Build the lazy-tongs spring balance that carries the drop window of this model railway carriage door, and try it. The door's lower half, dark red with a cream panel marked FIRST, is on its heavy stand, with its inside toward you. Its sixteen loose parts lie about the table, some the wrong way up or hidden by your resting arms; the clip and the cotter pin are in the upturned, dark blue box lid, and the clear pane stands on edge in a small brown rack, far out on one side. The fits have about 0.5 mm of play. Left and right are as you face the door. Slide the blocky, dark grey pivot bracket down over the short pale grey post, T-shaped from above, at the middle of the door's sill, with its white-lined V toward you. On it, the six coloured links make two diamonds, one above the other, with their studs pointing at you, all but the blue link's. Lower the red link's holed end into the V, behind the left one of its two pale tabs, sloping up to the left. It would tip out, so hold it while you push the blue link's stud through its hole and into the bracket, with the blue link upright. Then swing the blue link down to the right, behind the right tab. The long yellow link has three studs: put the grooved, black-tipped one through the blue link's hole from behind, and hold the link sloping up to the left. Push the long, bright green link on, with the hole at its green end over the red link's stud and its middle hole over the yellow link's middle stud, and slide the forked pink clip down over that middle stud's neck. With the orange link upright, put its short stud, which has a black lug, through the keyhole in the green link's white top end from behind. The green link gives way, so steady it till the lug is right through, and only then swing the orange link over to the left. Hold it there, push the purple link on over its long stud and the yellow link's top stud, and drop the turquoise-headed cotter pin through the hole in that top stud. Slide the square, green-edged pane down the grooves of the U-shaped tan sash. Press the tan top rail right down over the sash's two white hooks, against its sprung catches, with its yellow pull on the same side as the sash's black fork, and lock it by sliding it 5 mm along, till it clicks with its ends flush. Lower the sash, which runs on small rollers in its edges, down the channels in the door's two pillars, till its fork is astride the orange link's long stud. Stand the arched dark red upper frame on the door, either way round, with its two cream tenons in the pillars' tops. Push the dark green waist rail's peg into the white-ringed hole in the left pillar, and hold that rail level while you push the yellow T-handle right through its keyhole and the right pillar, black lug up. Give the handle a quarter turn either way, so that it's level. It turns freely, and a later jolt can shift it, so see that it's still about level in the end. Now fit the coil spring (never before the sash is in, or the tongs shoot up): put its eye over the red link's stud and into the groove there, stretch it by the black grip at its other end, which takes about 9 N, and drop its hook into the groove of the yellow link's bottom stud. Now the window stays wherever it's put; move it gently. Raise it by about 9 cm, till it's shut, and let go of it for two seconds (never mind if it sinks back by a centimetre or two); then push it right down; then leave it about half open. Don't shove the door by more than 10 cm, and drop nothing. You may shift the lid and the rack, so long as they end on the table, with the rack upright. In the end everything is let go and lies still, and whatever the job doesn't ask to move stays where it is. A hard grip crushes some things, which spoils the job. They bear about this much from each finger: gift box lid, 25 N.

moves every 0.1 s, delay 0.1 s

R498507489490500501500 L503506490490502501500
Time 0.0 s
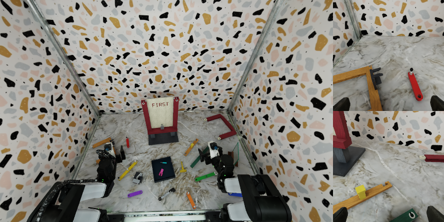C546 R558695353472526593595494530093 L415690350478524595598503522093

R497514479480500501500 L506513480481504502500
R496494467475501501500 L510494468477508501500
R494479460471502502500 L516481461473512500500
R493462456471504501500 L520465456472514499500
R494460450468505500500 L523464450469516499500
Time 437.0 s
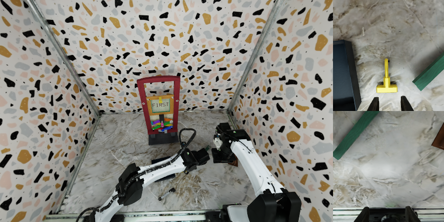C546 R567681322499600500600501501042 L523698328498593537599497511025

L498503500
hold
L501498501
L501498501
L501498501
L501498501
L501498501
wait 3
L501505505
L501510508501499498500
L501522511
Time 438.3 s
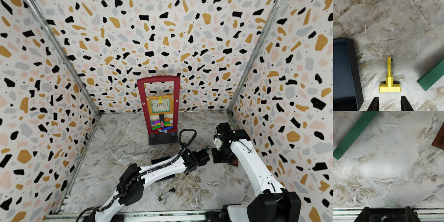C546 R567681322499600500600501501042 L523699328497593537599499511025

L500532512
L499530512
L499529511
L499526509
L498524507
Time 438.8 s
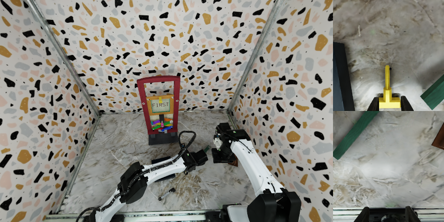C546 R567681322499600500600501501042 L523706330498593537599498512025

L498522507
L497521506499501502500
L496519505
L495519504
L495518504
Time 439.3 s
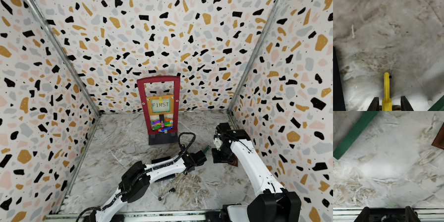C546 R567681322499600500600501501042 L523711332498593537599498512025

L495516503
L495516503
L495515503
L495514503
L495513502
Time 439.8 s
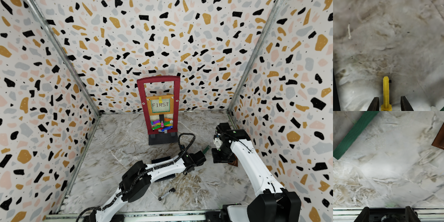C546 R567681322499600500600501501042 L523714332498593537599497512025

L495512502
L495511501
L495510501
L494510501499501503500
L495509501
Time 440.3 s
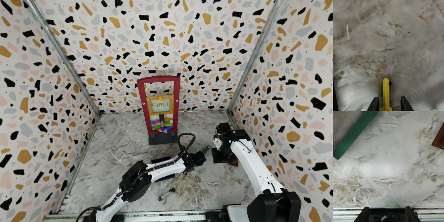C546 R567681322499600500600501501042 L523715333498593537599498512025

L496506501
L498502501
L498502500
L498502500500499500475
L498502500500499500475
